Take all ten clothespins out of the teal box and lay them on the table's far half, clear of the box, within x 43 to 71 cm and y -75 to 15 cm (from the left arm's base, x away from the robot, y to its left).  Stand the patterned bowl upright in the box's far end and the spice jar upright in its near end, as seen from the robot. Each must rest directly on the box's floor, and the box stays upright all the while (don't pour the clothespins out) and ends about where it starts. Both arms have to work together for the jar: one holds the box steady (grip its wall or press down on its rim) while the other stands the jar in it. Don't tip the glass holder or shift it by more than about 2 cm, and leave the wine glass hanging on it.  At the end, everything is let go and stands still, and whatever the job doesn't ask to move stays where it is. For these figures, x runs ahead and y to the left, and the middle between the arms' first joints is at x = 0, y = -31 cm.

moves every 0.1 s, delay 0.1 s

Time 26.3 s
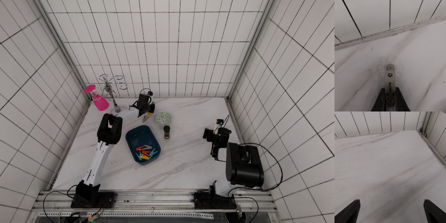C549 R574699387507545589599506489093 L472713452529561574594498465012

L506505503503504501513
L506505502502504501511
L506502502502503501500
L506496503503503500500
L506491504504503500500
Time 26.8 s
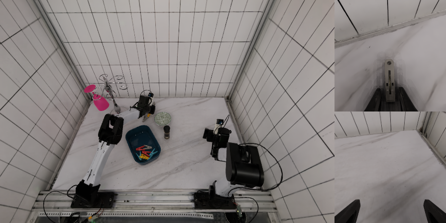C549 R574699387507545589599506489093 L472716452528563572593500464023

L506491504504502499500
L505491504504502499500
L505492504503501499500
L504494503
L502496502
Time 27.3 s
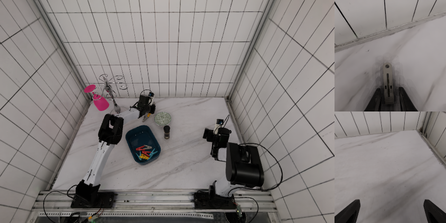C549 R574699387507545589599506489093 L473714453530560574593500462023

hold
L499504498
L500504498
L500504498
L499504498
L499504498
L499504498
L499504498
L499504499
L499503499
L499502499
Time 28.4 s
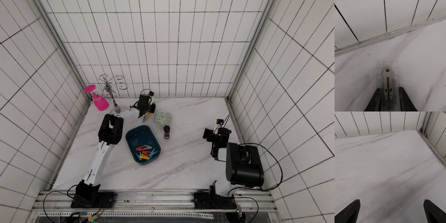C549 R574699387507545589599506489093 L473714453530560574593500462023

L499502499
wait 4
L501482502503500499500
L502465504506500498500
L508465489502505502500
L514463475499510506500
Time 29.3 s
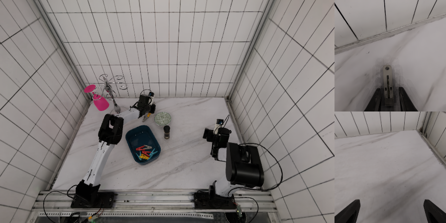C549 R574699387507545589599506489093 L473715451530562572592501461023

L521455450496520515500
L528445431494529521500
L526444416493536523500
L520449409491539524500
L508463404489539524507
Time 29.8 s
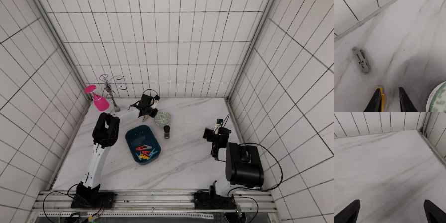C549 R574699387507545589599506489093 L481704428535575556574514435023

L499475402487539524507
L493481403487539521508
L489479408488538519505
L485477408488538516500
L482476405487538515500
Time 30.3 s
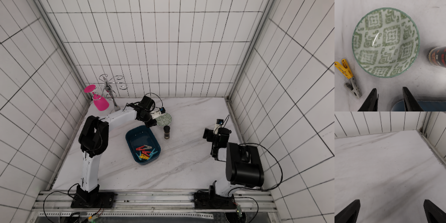C549 R574699387507545589599506489093 L478698393531592525529516406034

L481480407486535512500
L480483412486532511500
L483488432488525508500
L486491449490519506500
L491491468493512503500
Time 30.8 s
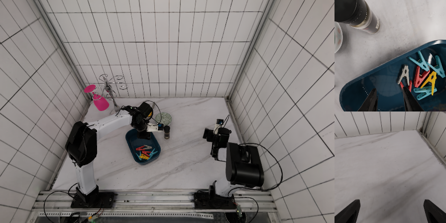C549 R574699387507545589599506489093 L473696370524597504498505400034

L494489478495507501500
L497487484497504499500
L498486486498503498500
L498486487498503498500
L498486487498502498500
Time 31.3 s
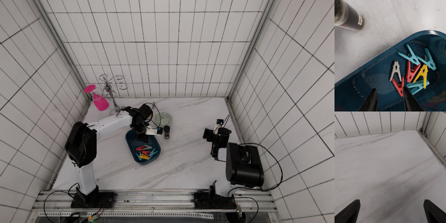C549 R574699387507545589599506489093 L471696367523597500493501400034

L499487490
L500491493
L500498495
L500502498
hold
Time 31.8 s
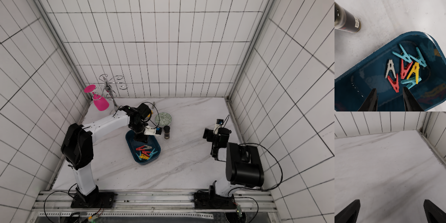C549 R574699387507545589599506489093 L471693364524597499492500400034

hold
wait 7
L506513508503500498500
L512526515506501496500
L509543512504501497500
L506554507502501499500
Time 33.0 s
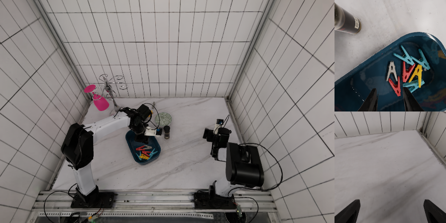C549 R574699387507545589599506489093 L472701365526597500492502400034

L502553503500501500500
L501545501500500501500
L502530504
L502520504501500500500
L502512504
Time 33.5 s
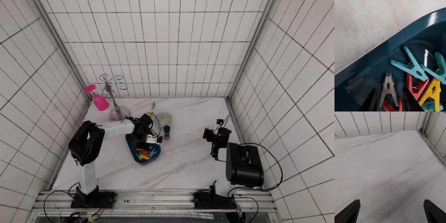C549 R574699387507545589599506489093 L471714364524597498492500400034

L502508503
L501506502
L500506501
L500506501
L500506501
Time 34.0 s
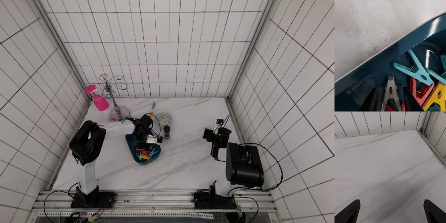C549 R574699387507545589599506489093 L472715364525597499492501400034

L500505500
L500503501
hold
hold
hold
L500499501501500500475
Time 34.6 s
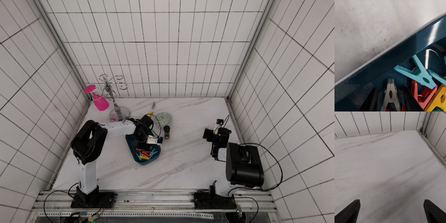C549 R574699387507545589599506489093 L472716364524597498491500400034

L500499501501500500475
L499499501500500500486
L499500500500500500494
L499500500500500500494
L499499500500500500494
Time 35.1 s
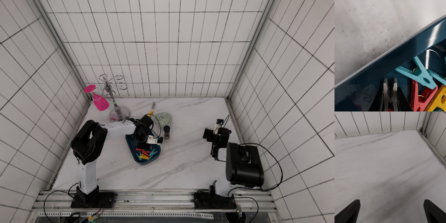C549 R574699387507545589599506489093 L472716365524597498491500400016

L502480504503500498485
L505461509506500496490
L500436516507495495490
L496413523509490494490
L493417546512478492490
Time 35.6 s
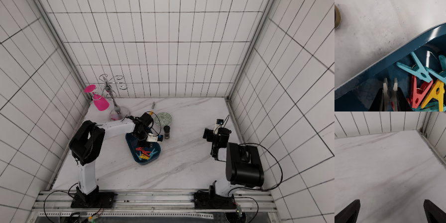C549 R574699387507545589599506489093 L473705368527596503493505400016

L489434565513468491490
L489461581512463489490
L492478590512461487490
L497492595512462484490
L499495597513462482490
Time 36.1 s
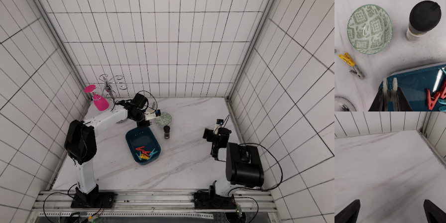C549 R574699387507545589599506489093 L472689397532589531533520408016

L500492598515462478490
L500487601518462475490
L500486601520462472490
L498486601520462469490
L501498591518467469490
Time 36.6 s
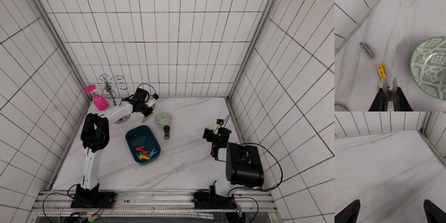C549 R574699387507545589599506489093 L473694430533575557573518434016

L505509581516471469490
L503518564512477475490
L501522552510482480490
L498512536508487486490
L495501527507491490490
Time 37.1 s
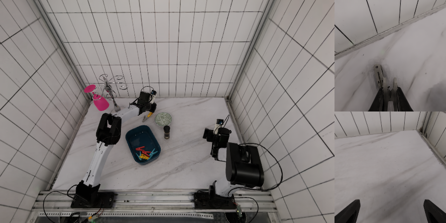C549 R574699387507545589599506489093 L476712450532564570590503456016

L494487520507493493525
L495480518508495494525
L494483515507496495521
L494486513506496496500
L494488512506496497500
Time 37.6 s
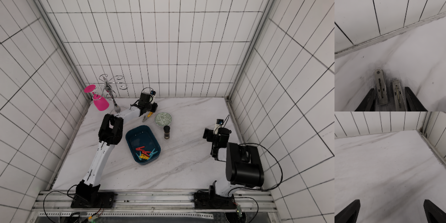C549 R574699387507545589599506489093 L476710452533561572591501459040

L494488512505496497500
L494490511505497498500
L495493508503498498500
L498497504
hold
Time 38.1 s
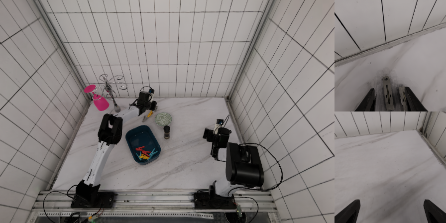C549 R574699387507545589599506489093 L474707455532557576592500462040

L502502499
L502502499
L502501499
L502500499
L502500498
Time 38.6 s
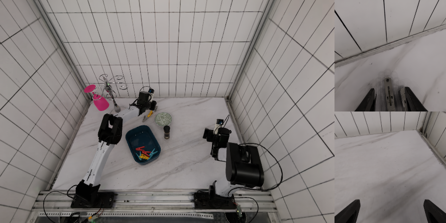C549 R574699387507545589599506489093 L474707455532557576592500462040

L502501498
L501501498
hold
L501484500502500500500
L501467501505500498500
L508469483499501498500
L516471464493502498500
L522463437487503497500
L528452420485504496500
L526450409484503495494
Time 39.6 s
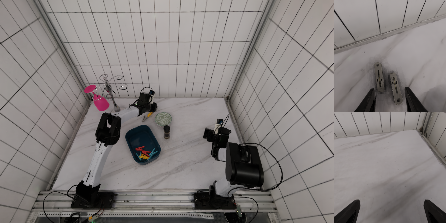C549 R574699387507545589599506489093 L480702437534567566591494460039

L519453407484502495494
L509466404482501497490
L503479402480501498493
L496486406481500500489
L492487411483498500492
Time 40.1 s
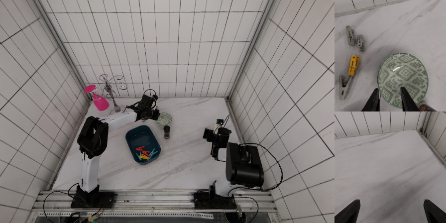C549 R574699387507545589599506489093 L484690402536578551590484460023

L489491409484499501500
L488495405484501502500
L489502408484503504500
L491507415485504504500
L493512438488503505500
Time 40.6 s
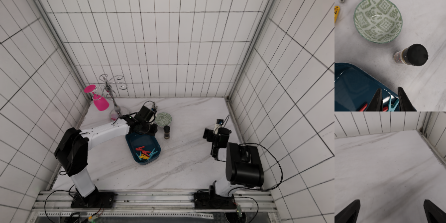C549 R574699387507545589599506489093 L482689373536585538589480459021

L493515456490502505500
L493510475493501503500
L493505484496500502500
L493502488497500501500
L494501489
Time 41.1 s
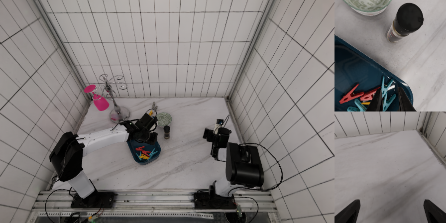C549 R574699387507545589599506489093 L482692365533589531589481459021

L494501489
L494501489
L495499490
L497496493
L499496497
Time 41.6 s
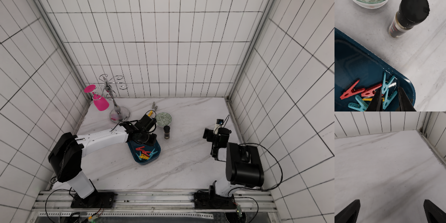C549 R574699387507545589599506489093 L480692362532590530589481460021

hold
hold
L500502499
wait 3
L507510506503500497500
L513520512505500495500
L511538510504500496500
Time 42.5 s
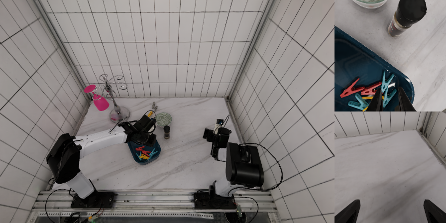C549 R574699387507545589599506489093 L480696362534589531589480459021

L509550508502500498500
L504552504500499500500
L503546503500500500500
L504530505
L505520506502500498500
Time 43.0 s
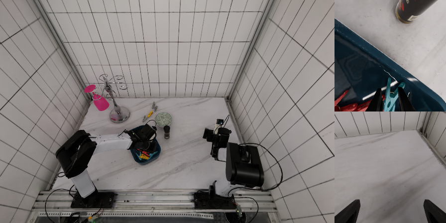C549 R574699387507545589599506489093 L479713360531591529590481460021

L505511506
L505507506
L503506505
L502507503
L501507503
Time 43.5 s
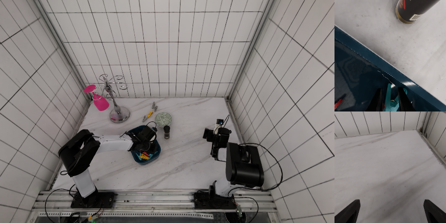C549 R574699387507545589599506489093 L480714361533589530589480459021

L501507502
L501506502
L500503502
L500501502
hold
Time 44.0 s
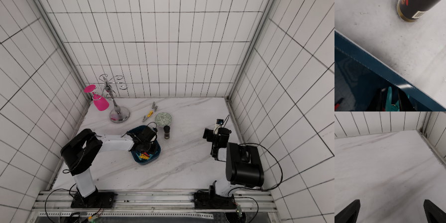C549 R574699387507545589599506489093 L481715362533590530589480460021

hold
hold
hold
L500500500500500501480
L500500500500500501480
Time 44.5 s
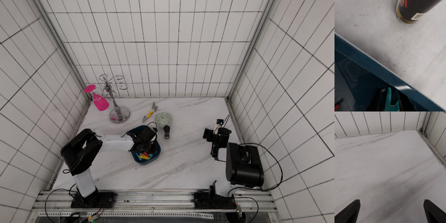C549 R574699387507545589599506489093 L481715362533589530589480460005

L500500500500500501493
hold
hold
hold
L502483503502500498498
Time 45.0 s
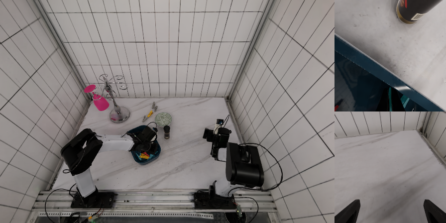C549 R574699387507545589599506489093 L481715362533589530589480459003

L505466506504500496498
L500447506504500496498
L496429505505500496498
L492435497502500498498
L486452488499500501498
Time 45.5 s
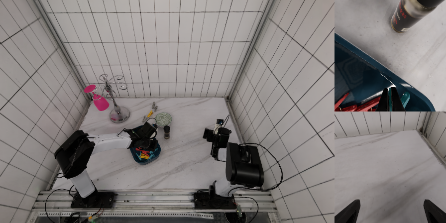C549 R574699387507545589599506489093 L481698363536587533589479459003

L484475485496500504498
L484486486496500504498
L491486493
L496484498
L499482502503500497498
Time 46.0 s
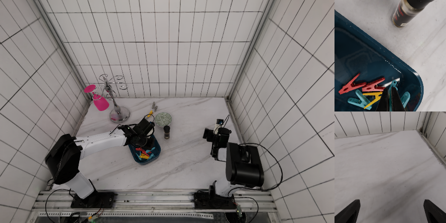C549 R574699387507545589599506489093 L477697359530591527590482460003

L501482503503500497498
L501482503504500496498
L502482504504500496498
L502485504503500497498
L501491503
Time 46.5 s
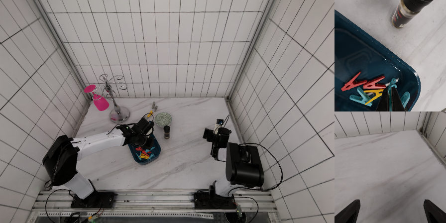C549 R574699387507545589599506489093 L477693359532590530590481460003

L500498502
hold
L499502499
L499502499
L500502499
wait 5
L507498515504501498498
L514495530508501496498
L523487557514501494498
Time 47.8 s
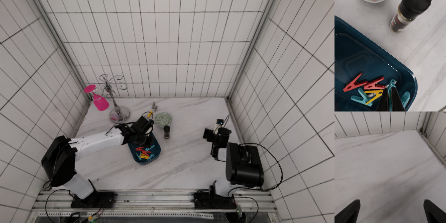C549 R574699387507545589599506489093 L478692361533589531589481459003

L530480577519501492498
L528478589521500493498
L524478591522499493498
L517483590521498495498
L512487590521498496498
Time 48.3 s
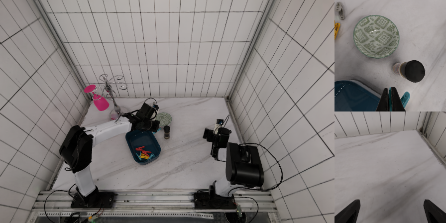C549 R574699387507545589599506489093 L487686395541576550588482456003

L505491591522497497498
L501493592522497498498
L495497591522496499498
L491499590523496500498
L484506587522495501498
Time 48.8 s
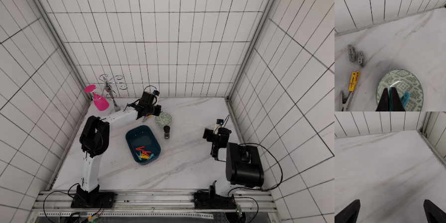C549 R574699387507545589599506489093 L487686426540563566589488457003

L479511585521495502498
L474518576518495502498
L472523568515496502498
L476531550510496502498
L482537537507497502498
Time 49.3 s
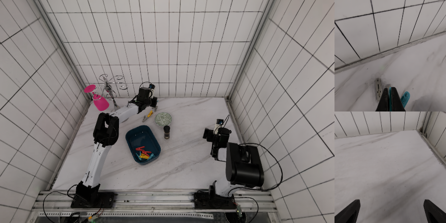C549 R574699387507545589599506489093 L476695454534552579592498462003

L492533520503499501498
L499526511
L503512507503500500514
L503502507504500499514
L503500507504500499511
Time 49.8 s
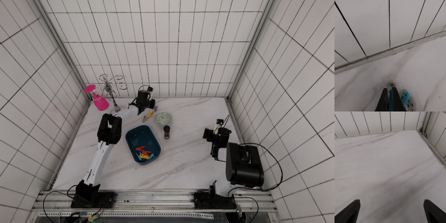C549 R574699387507545589599506489093 L473704457532553578593500463015

L503502506504500499500
L503503505504500499500
L502504505503500499500
L502505504
L501507502
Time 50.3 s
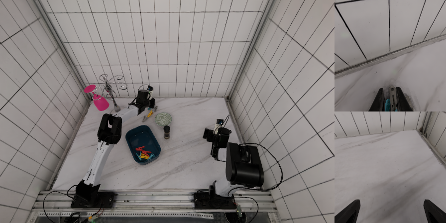C549 R574699387507545589599506489093 L474704459532551580593500463015

L501504501
hold
L501496501
L501497500
L500497500
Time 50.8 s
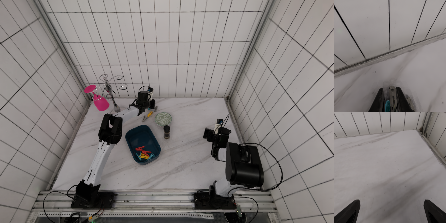C549 R574699387507545589599506489093 L474704459532550580593500463015

hold
hold
L509498480495506505500
L517496461490511509500
L516490433484518516500
L520474413482523519500
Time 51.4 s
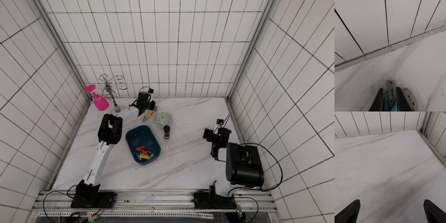C549 R574699387507545589599506489093 L474710451532560573590504457015

L516460403484526519500
L508458401485527519500
L497472399483526519500
L489488396481525519500
L481497399480524519500
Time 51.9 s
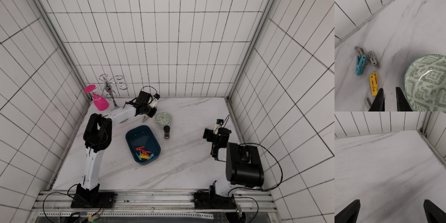C549 R574699387507545589599506489093 L477694414535580548569513429015

L476497403482523518500
L474495403482523516500
L473494398482523515500
L474497401482522513500
L475500407482521512500
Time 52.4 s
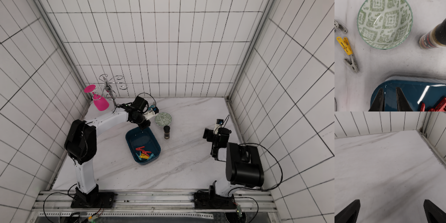C549 R574699387507545589599506489093 L469692386529592527548511413015

L478504427484516510500
L482507444485511508500
L487506461489507505500
L491504471491504503500
L493501476493503501500
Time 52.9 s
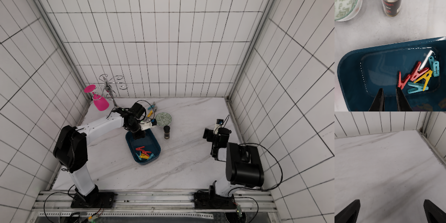C549 R574699387507545589599506489093 L464694371524596513535504406015

L495498479494502501500
L495498480495502501500
L495498481495501501500
L496498484496501500500
L498498489497501500500
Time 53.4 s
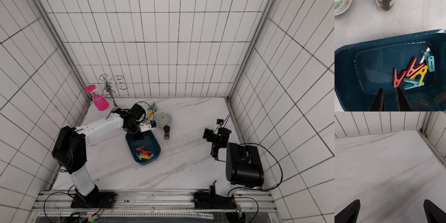C549 R574699387507545589599506489093 L463693367523597510534501406015

L499500494
L500501498
hold
hold
hold
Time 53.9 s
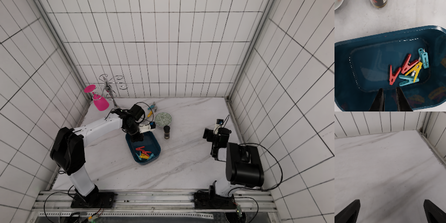C549 R574699387507545589599506489093 L463693366523597508533500406015

L506513508503500498500
L511524515506500496500
L509541512505500497500
L507552509503500498500
L504554505500500500500
L502549504499500500500
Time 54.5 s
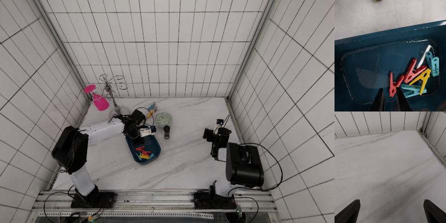C549 R574699387507545589599506489093 L463707365524597509533500406015

L503534505
L503523506501500499500
L503514506
L503510506
L501509504
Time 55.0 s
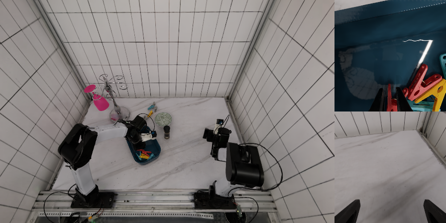C549 R574699387507545589599506489093 L464714365524597509533500405015

L501509503
L500509502
L500509502
L500508502
L500505502
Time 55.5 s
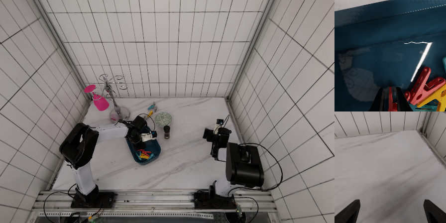C549 R574699387507545589599506489093 L464716366524597508533500405015

L500501502
hold
hold
hold
L500499500500500500484
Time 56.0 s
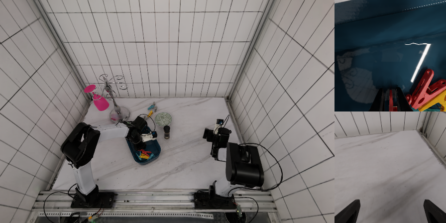C549 R574699387507545589599506489093 L464716366524597508533500405015

L500499500500500500484
hold
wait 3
L503483504503500499498
L505467509506500497498
L504448509506500497498
